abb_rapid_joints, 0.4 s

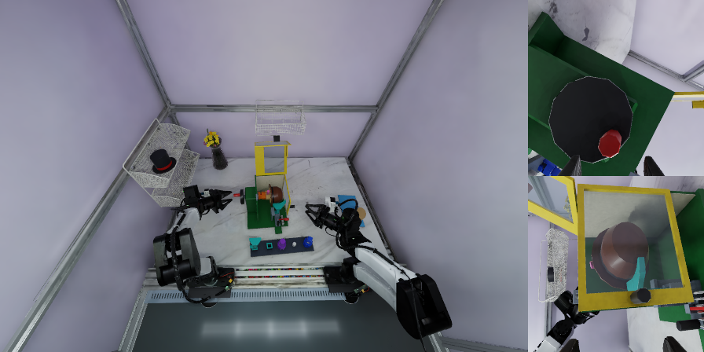R joints 12 51 10 29 -39 79, 249 -140 167, 61 77 -17, -6 -17 -98, 49. L joints 16 79 40 -10 63 -68, 328 239 164, 53 -78 -33, 50 -3 87, 39. Camera -126 80 892, 62 -2 -78, -2 -100 1
T_ROB_R: MoveAbsJ [11.9,50.5,9.9,28.8,-38.6,78.9], vmax, fine, tool0;
T_ROB_R: g_MoveTo 49.4;
T_ROB_L: MoveAbsJ [15.7,78.6,40.2,-9.5,63.0,-67.8], vmax, fine, tool0;
T_ROB_L: g_MoveTo 39.2;

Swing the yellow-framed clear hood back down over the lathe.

T_ROB_R: MoveAbsJ [22.4,43.1,28.7,-6.6,-22.3,64.5], vmax, fine, tool0;
T_ROB_R: g_MoveTo 50.4;
T_ROB_L: MoveAbsJ [15.1,79.5,44.6,-11.6,66.1,-51.4], vmax, fine, tool0;
T_ROB_L: g_MoveTo 39.6;
